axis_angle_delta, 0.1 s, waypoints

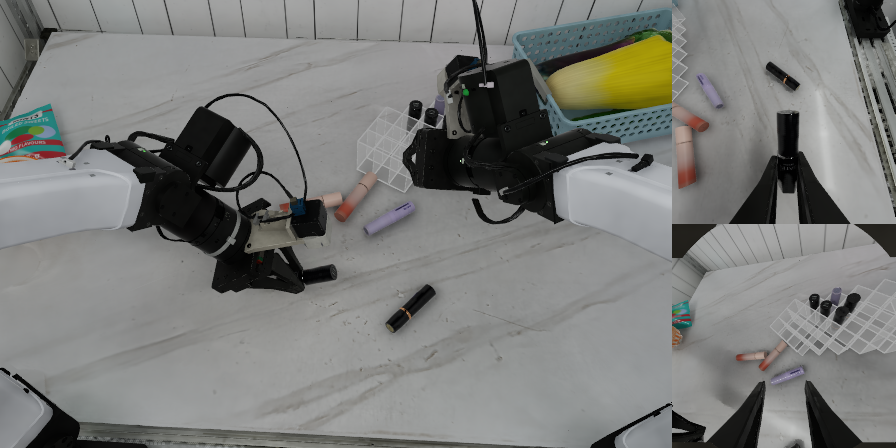R 366 -100 138, 61 41 -68, 25 -91 -32, 44. L 221 57 80, -3 -65 -76, -100 2 2, 19. Camera -149 -21 728, 57 4 -82, 6 -100 -1

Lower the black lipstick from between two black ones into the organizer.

right position: -3.0 2.7 3.0; rotation: 1.00 -0.02 0.00 14.3; gripper: 4.4
left position: 3.0 -3.0 2.7; rotation: -1.00 -0.06 0.03 14.8; gripper: 0.8
